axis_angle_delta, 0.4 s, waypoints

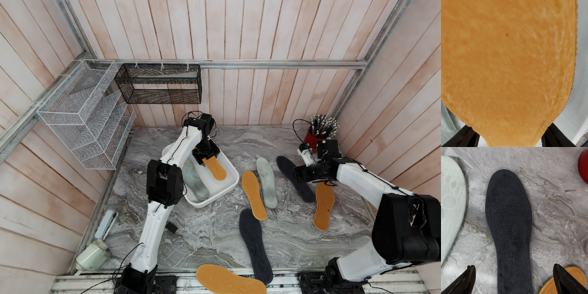R 388 -304 82, 46 8 -88, 25 -97 4, 86. L 480 102 59, 7 -18 -98, 51 -84 19, 64. Camera -51 61 801, 63 -1 -77, -2 -100 0

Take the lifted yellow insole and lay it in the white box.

right position: -0.2 0.2 -0.5; rotation: 0.61 0.56 0.55 3.2; gripper: 8.7
left position: -0.4 0.0 -2.0; rotation: 0.28 0.94 -0.18 2.7; gripper: 2.3
